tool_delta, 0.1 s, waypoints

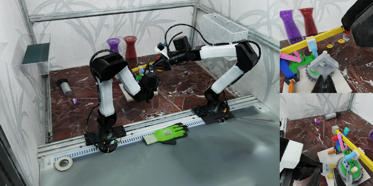R 79 642 1114, -92 40 3, 3 -1 100, 21. L 42 720 1101, 0 17 99, 100 8 -1, 8. Camera 861, 0 60 80, 100 0 0

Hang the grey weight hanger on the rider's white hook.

R476532462486494508501 L500500500500500499492
